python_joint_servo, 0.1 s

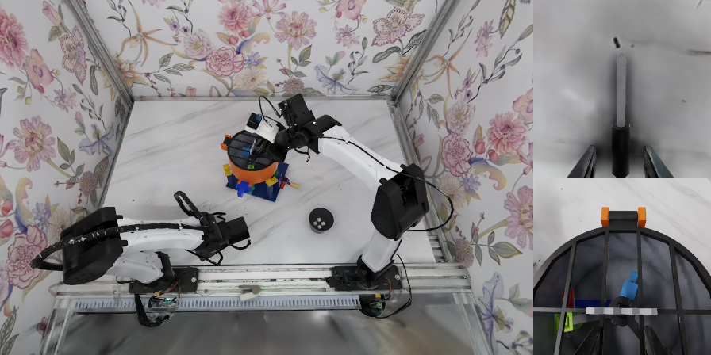R joints 33 101 87 -38 -26 -28, 342 12 202, 22 67 -71, 95 -32 -1, 33. L joints -68 77 33 -49 -17 -101, 109 171 15, 25 17 -95, 56 -83 0, 38. Camera -159 4 903, 50 -1 -87, -1 -100 0
right.servo_j([0.583, 1.755, 1.514, -0.658, -0.451, -0.497])
right.gripper.move(0.033)
left.servo_j([-1.179, 1.339, 0.569, -0.851, -0.298, -1.766])
left.gripper.move(0.038)

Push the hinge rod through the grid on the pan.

right.gripper.move(0.000)
left.servo_j([-1.170, 1.340, 0.564, -0.842, -0.315, -1.754])
